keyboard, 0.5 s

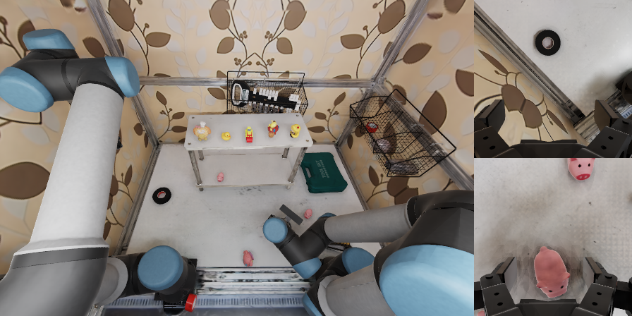R 221 853 327, 35 87 36, 71 0 -70, 64. L -401 441 454, 0 100 -1, 73 -1 -68, 85. Camera 880, 1 76 65, 100 -1 0

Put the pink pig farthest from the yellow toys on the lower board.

R> x58
